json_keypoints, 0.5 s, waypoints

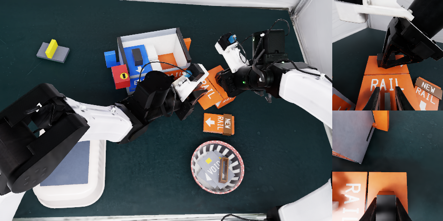R 403 -234 80, 50 29 -82, 49 -87 -1, 22. L 362 -163 93, 46 -85 -26, -88 -47 -2, 20. Camera 1 2 714, 43 -10 -90, -5 -99 9
{"right": {"points": [343.3, -268.6, 178.5, 392.5, -215.7, 80.3, 413.2, -252.3, 80.0]}, "left": {"points": [306.8, -60.8, 124.0, 344.4, -172.3, 92.9, 379.7, -153.4, 93.5]}}

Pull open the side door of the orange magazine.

{"right": {"points": [344.2, -269.2, 179.5, 400.3, -225.5, 82.3, 410.2, -242.9, 82.2]}, "left": {"points": [306.5, -56.3, 115.7, 344.4, -164.0, 73.8, 379.1, -144.6, 74.2]}}
